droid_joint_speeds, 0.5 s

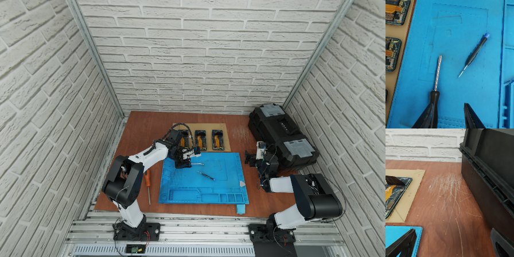R joints 4 89 19 48 3 -2, 382 -296 89, 93 -1 -37, 1 -100 6, 94. L joints -24 99 65 -35 27 53, 311 80 86, 10 -55 -83, -99 -15 -2, 39. Camera -123 71 894, 64 -1 -77, 1 -100 2

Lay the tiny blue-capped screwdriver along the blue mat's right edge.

[0.00, 0.00, 0.00, 0.00, 0.00, 0.00, 0.00, -0.28, 0.31, 0.46, -0.36, -0.09, 0.31, 0.60]
